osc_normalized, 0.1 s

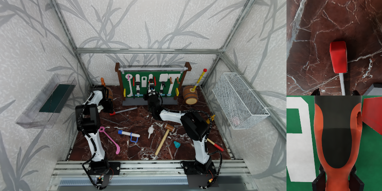R 496 -1 222, 100 2 0, 2 -100 0, 22. L 397 309 68, 5 -25 -97, 98 17 1, 34. Camera -116 67 883, 64 -1 -77, -1 -100 1

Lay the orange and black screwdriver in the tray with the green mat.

[-0.010, 0.000, 0.000, 0.000, 0.000, 0.000, 1.00, -0.001, 0.003, 0.005, 0.001, -0.005, 0.000, 0.24]
